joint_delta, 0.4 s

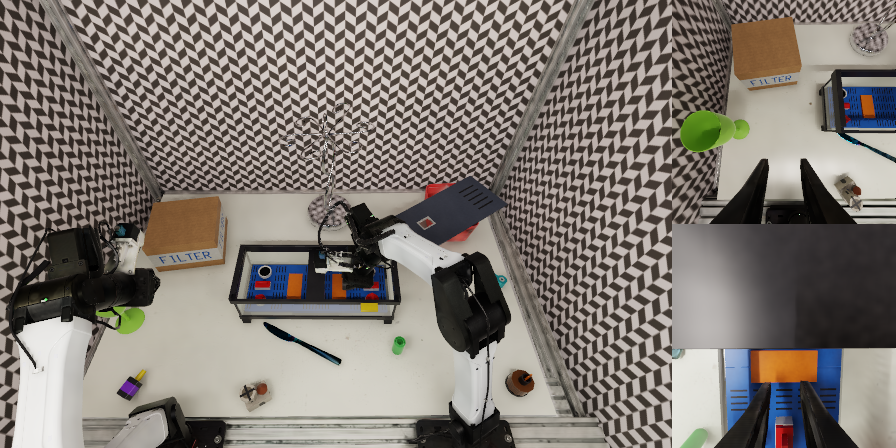R joints 28 113 86 -50 -18 -60, 345 -61 83, 3 37 -93, 100 0 3, 31. L joints 15 57 70 -68 8 13, 238 345 265, 58 1 -81, 0 -100 -1, 30. Camera -119 -37 889, 63 0 -78, 0 -100 -1

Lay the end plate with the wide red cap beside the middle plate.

R512495505506468523501 L500500500500500500501
